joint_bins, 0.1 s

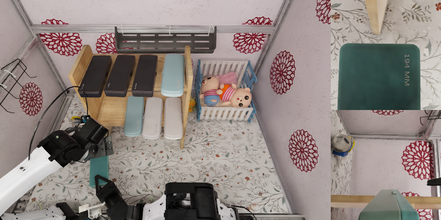R joints 89 119 53 64 47 -89, 130 185 160, 74 67 -1, -1 2 100, 26. L joints -39 67 67 -69 -23 -47, 230 202 224, 52 9 -85, 20 -98 2, 91. Camera -127 -64 883, 64 0 -77, 0 -100 0

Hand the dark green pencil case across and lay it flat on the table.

128 128 128 128 128 128 0 128 128 128 128 128 128 255
